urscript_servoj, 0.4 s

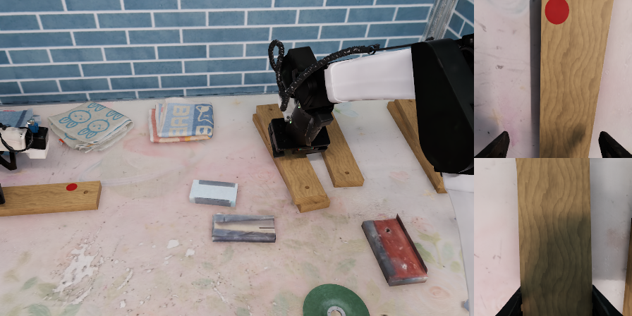R joints 20 127 95 -32 5 9, 494 -138 35, 42 7 -90, 17 -99 0, 58. L joints 17 123 95 -63 10 99, 393 390 48, 3 -18 -98, -99 -14 0, 84. Camera -124 1 561, 75 -4 -66, -3 -100 3
servoj([0.3520, 2.2213, 1.6510, -0.5611, 0.0863, 0.1581]) # right
rq_move(98) # right
servoj([0.2903, 2.1499, 1.6516, -1.1014, 0.1832, 1.7264]) # left
rq_move(28) # left

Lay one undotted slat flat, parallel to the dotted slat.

servoj([0.3455, 2.1585, 1.7160, -0.6789, 0.0479, 0.1693]) # right
rq_move(207) # right
servoj([0.2263, 2.1584, 1.8425, -1.4355, 0.3852, 1.5016]) # left
rq_move(0) # left
